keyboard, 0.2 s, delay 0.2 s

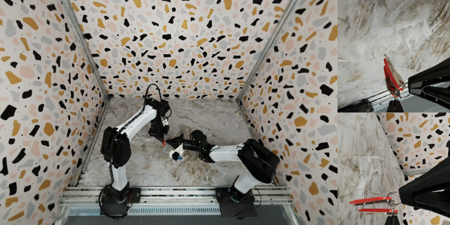R 15 723 391, -94 22 27, -11 -93 36, 2. L -20 705 390, 21 95 -23, 93 -26 -24, 2. Camera 874, 2 76 64, 100 -3 0

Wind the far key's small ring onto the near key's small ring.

R> a1 e1 j3 x2 L> a1 f1 s3 i4 q1 l1 x2
